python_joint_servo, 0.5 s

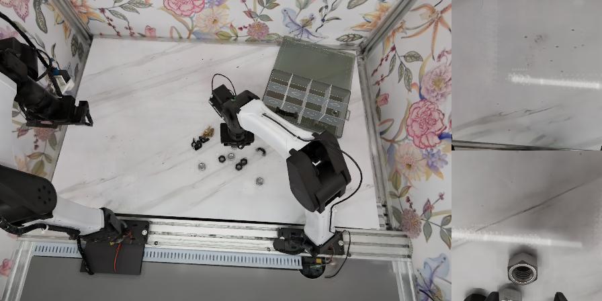R joints 39 119 90 -61 0 33, 303 -58 46, -2 0 -100, 9 -100 0, 39. L joints 19 98 96 -89 0 14, 280 403 198, -1 0 -100, 10 -100 0, 95. Camera 30 -35 792, 31 1 -95, 5 -100 0
right.servo_j([0.686, 2.074, 1.576, -1.071, -0.001, 0.580])
right.gripper.move(0.039)
left.servo_j([0.339, 1.708, 1.684, -1.560, -0.001, 0.241])
left.gripper.move(0.095)

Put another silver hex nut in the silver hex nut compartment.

right.servo_j([0.687, 2.106, 1.499, -0.948, 0.003, 0.554])
right.gripper.move(0.040)
